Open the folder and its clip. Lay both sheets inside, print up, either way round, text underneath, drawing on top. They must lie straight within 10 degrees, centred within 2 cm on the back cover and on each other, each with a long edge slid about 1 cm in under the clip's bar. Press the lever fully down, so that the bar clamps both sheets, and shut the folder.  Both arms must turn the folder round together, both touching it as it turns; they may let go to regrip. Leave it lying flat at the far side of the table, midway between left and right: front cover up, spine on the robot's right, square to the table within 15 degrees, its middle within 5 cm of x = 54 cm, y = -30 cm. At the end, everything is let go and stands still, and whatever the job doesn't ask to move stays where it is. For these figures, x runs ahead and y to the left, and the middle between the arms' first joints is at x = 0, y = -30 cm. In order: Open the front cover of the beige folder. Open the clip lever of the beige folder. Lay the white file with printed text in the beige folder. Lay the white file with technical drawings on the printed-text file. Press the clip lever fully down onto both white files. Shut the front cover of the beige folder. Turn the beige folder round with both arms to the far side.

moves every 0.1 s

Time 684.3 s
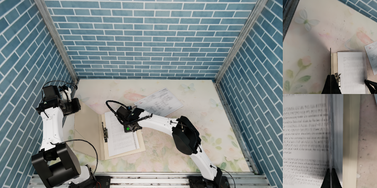C551 R488717363493595532597500522002 L416675375516578560592465521003

R503513495498500497499 L498500501
R502505497 L497499501
L497499501
L497500501
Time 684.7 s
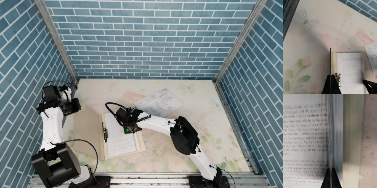C551 R488719362494595531597499522002 L416675375516578561592465521003

L497500501
L497499501
L497499501
L498499501
L497500501
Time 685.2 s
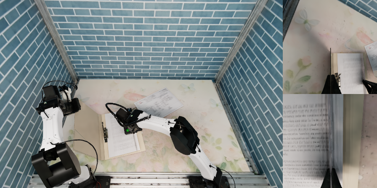C551 R489719362495595530597498522002 L416675375516578561592465521003

R499498501 L497499501
R499498501 L497499501
R499498501 L497500501
R499498501 L497499501
R499498501 L498499501
R499498501 L497499501
R499498501 L497499501
R499498501 L497499501
R499498501 L498499501
R499498501500500500540 L498499501
R498498500500500500540 L497499501
R498498500500500500540 L497499501
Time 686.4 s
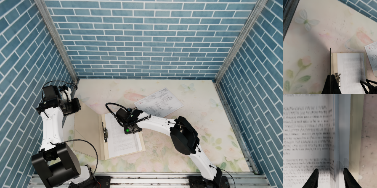C551 R489719362495595530597498522043 L416675375516578561592465521003

R498499500500500500540 L497499501
R498499499500500500537 L497499501
R498498499500500500519 L497499501
R498492499 L498499501
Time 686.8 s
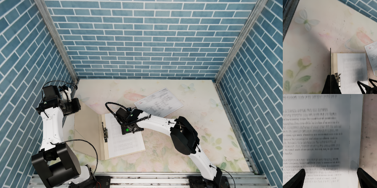C551 R488718362494595531597499522084 L416675375516578561592465521003

R498486498 L497499501
R500477499499501499500 L497499501
R503470499 L497499501
R510469502499505499500 L498499501
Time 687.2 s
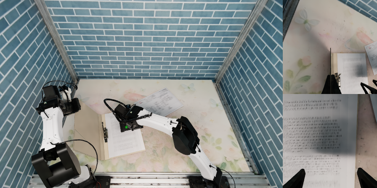C551 R487710363493595531598500522084 L416675375516578561592465521003

R518472504499509498500 L497499501
R527480510498516498500 L497499501
R531481517499521499500 L497499501
R535484524500525500500 L498499501
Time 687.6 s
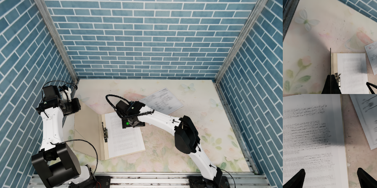C551 R492706366498595530600499509084 L416675375516578561592465521003

R537488526501527500500 L497499501
R536490524501528500500 L497499501
R535491523501529500500 L497499501
R534492523501529500500 L497499501
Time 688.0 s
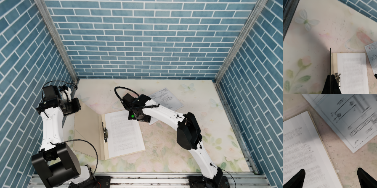C551 R502704374506595531598500481084 L416675375516578561592465521003

R536496523501529499500 L498499501
R537501523499529498500 L498499501
R538507522498529497500 L497499501
R538510521497529497500 L497499501
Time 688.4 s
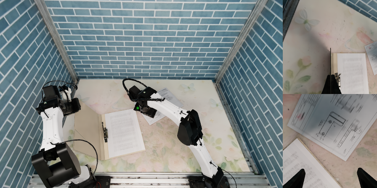C551 R512701383512595530589503454084 L416675375516578561592465521003

R539510519497529496500 L497499501
R539509519497528497500 L497499501
R540509520497528496500 L497499501
R542513520497525496500 L497499501
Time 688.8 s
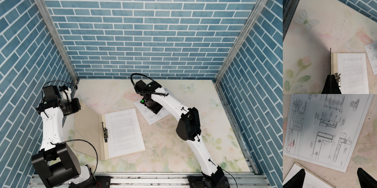C551 R522701392518595526573505432084 L416675375516578561592465521003

R541516519496521496500 L497499501
R537517513496516495500 L497499501
R529515510496512496500 L498499501
R523514507497509496500 L497499501
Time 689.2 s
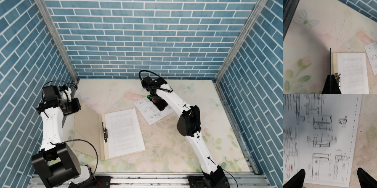C551 R533704398523595521560504420084 L416675375516578561592465521003

R520513506497507497500 L497499501
R518512504497505496500 L497499501
R515512504497504497500 L498499501
R514512504497504497500 L497499501
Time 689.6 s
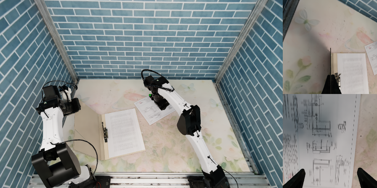C551 R535705400523595520557504418084 L416675375516578561592465521003

R515512503496504497500 L497499501
R515512502496504497500 L497499501
R514512501496503496500 L497499501
R513511499496503496500 L498499501
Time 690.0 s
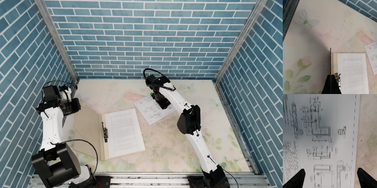C551 R538706403524595520554504416084 L416675375516578561592465521003

R510510498496502497500 L497499501
R509509496496501497500 L497499501
R508509496496501497500 L497499501
R507509496496501497500 L497499501
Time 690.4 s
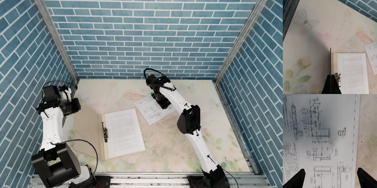C551 R538706403524595519554503416084 L416675375516578561592465521003

R507509496496501497500 L497499501
R507508497497501497500 L497499501
R505505498498501498500 L497499501
R503502498 L497499501
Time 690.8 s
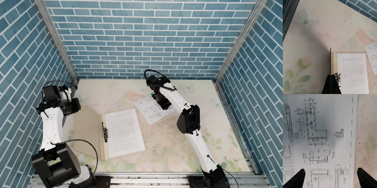C551 R540708402526595517553501415084 L416675375516578561592465521003

R502502498 L498499501
R501502499 L497499501
L497499501
R499498501 L497499501
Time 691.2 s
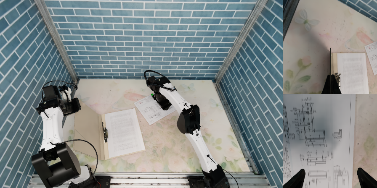C551 R540709402527595516553499415084 L416675375516578561592465521003

R499498501 L497499501
R499498501 L497499501
R499498501 L498499501
R499498501 L497499501
R499498501 L497499501
R499498501 L497499501
R499498501 L497499501
R499498501 L497499501
L497499501
L498499501
L497499501
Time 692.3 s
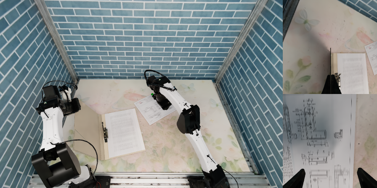C551 R540708402527595516553500415084 L416675375516578561592465521003

L497499501
R493501494500492500460 L497499501
R486501488501483501460 L497499501
R481498485503477502460 L497499501
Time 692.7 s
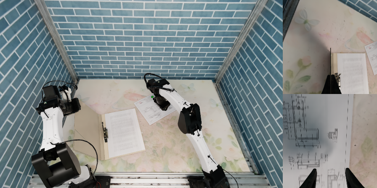C551 R542714398530595512557492418041 L416675375516578561592465521003

R471484490508472506460 L497499501
R463477496511470509464 L498499501
R464481496510469509485 L497499501
R466487494508469508500 L497499501
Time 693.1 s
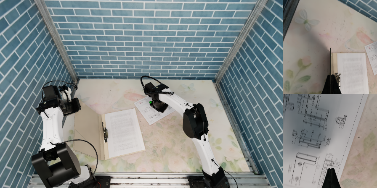C551 R535711393522595523577497436000 L416675375516578561592465521003

R467491491507469508500 L497499501
R465490490506469509500 L497499501
R464488489506469509500 L497499501
R463486489506468510500 L497499501
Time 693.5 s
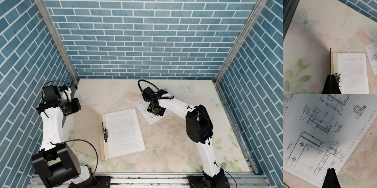C551 R529712387514595529592499460000 L416675375516578561592465521003

R463486488506468510500 L498499501
R463487487506468510500 L497499501
R462487487506468510500 L497499501
R462487486506468509500 L497499501
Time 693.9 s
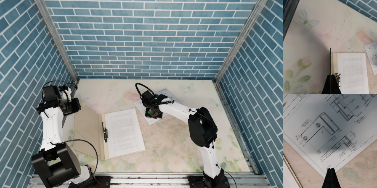C551 R522713382502595532599502486000 L416675375516578561592465521003

R462487485506467509500 L497499501
R463486484506467510500 L497499501
R463485484505467510500 L497499501
R463485484505467510500 L497499501
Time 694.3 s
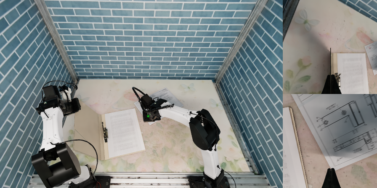C551 R515713377491594532599505515000 L416675375516578561592465521003

R462485484505467510500 L497499501
R462486481505467510500 L497499501
R462485480505467510500 L497499501
R459489479505472510500 L497499501
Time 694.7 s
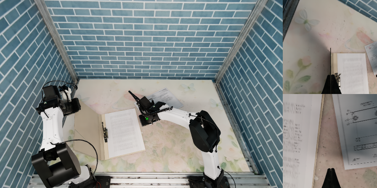C551 R508714372480594529591507541000 L416675375516578561592465521003

R457492479505477510500 L497499501
R454498479504485510500 L497499501
R453505478503490509500 L497499501
R461512483502494507500 L497499501
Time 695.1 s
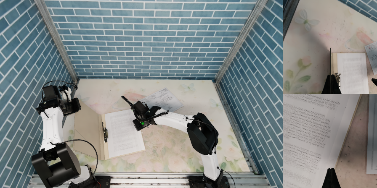C551 R497714365472592528584509554000 L416675375516578561592465521003

R470519487501496506500 L497499501
R481519494501499506500 L497499501
R488517498501499506500 L497499501
R491515499501499505500 L497499501
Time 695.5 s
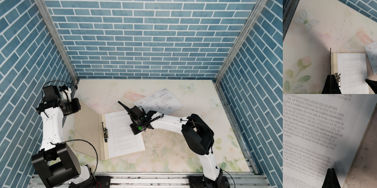C551 R494719363471592528583509555000 L416675375516578561592465521003

R491515498501499505500 L497499501
R490511498501499505500 L497499501
R489507498501499505500 L497499501
R487506496500498504500 L497499501
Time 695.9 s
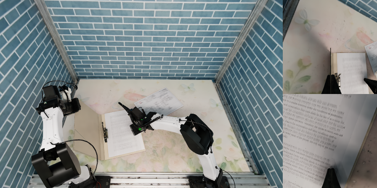C551 R493721363470591529583510555000 L416675375516578561592465521003

R485506494500498504500 L497499501
R484506494499498503500 L497499501
R484505494499498503500 L497499501
R486500496499498503500 L497499501
